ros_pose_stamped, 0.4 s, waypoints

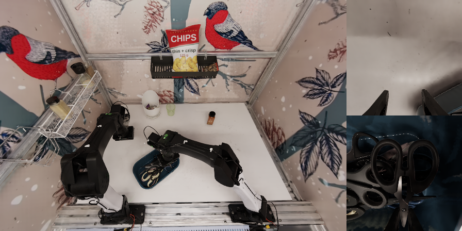R 228 89 57, -1 0 -100, 50 -87 0, 9. L 351 324 123, 22 0 -98, 7 -100 2, 43. Camera -51 62 796, 64 0 -77, -1 -100 -1
right_pose: {position: {x: 0.2285, y: 0.0889, z: 0.0565}, orientation: {x: -0.966, y: -0.258, z: 0.003, w: 0.001}}
right_gripper: {position: 0.0093}
left_pose: {position: {x: 0.3505, y: 0.3238, z: 0.1233}, orientation: {x: 0.993, y: 0.038, z: 0.109, w: 0.004}}
left_gripper: {position: 0.0435}

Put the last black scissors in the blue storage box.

right_pose: {position: {x: 0.2280, y: 0.0879, z: 0.0733}, orientation: {x: -0.967, y: -0.254, z: 0.004, w: 0.000}}
right_gripper: {position: 0.0293}
left_pose: {position: {x: 0.3505, y: 0.3237, z: 0.1232}, orientation: {x: 0.993, y: 0.037, z: 0.109, w: 0.004}}
left_gripper: {position: 0.0438}
